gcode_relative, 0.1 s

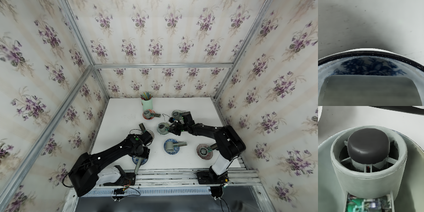R 331 -44 79, 26 75 -61, 94 -35 -3, 36. L 138 175 74, 6 1 -100, -19 -98 -2, 77. Camera -122 58 896, 65 -2 -76, -2 -100 1

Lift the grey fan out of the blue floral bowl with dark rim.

T1 G91 G1 X0.0 Y0.0 Z0.0 A0.0 B0.0 C0.0 S0.0
T2 G91 G1 X0.3 Y-0.5 Z0.3 A0.1 B0.2 C0.0 S78.0
